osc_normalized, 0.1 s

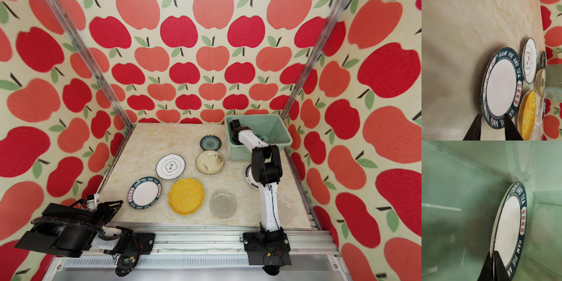R 519 -300 63, 36 -54 -76, 23 -73 64, 4. L 147 388 61, 72 -37 -59, 39 -49 78, 27. Camera -53 -54 793, 63 0 -77, 0 -100 0

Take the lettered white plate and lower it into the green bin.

[0.000, 0.000, 0.000, 0.000, 0.000, 0.000, 1.00, -0.002, 0.000, -0.001, 0.000, 0.000, 0.000, 0.45]
